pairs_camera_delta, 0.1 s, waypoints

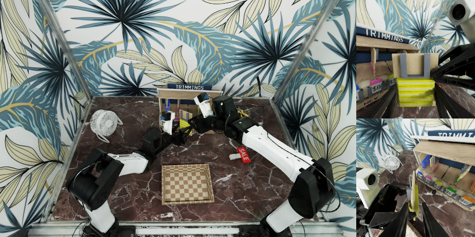R 61 10 820, -66 -5 75, 74 -25 62, 24. L 27 32 852, 72 -50 48, 66 29 -69, 65. Camera 879, 2 -62 -78

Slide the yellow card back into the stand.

R: position x=-1 y=-8 z=-4 rotation rx=+1.8 ry=-0.3 rz=+0.9 | L: rotation rx=-0.2 ry=+0.0 rz=+0.0 grip=-11
